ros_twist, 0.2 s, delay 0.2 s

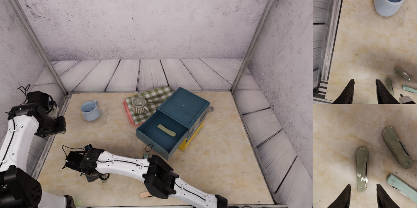R 183 207 62, 28 14 -95, 50 -87 2, 41. L 309 379 210, 32 7 -94, 24 -97 0, 32. Camera -133 -57 890, 66 0 -75, -1 -100 -1

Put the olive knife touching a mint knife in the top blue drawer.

right_twist: {linear: {x: -0.009, y: 0.004, z: -0.120}, angular: {x: -0.02, y: 0.00, z: 0.03}}
right_gripper: {position: 0.042}
left_twist: {linear: {x: 0.000, y: 0.000, z: 0.000}, angular: {x: 0.00, y: 0.00, z: 0.00}}
left_gripper: {position: 0.032}
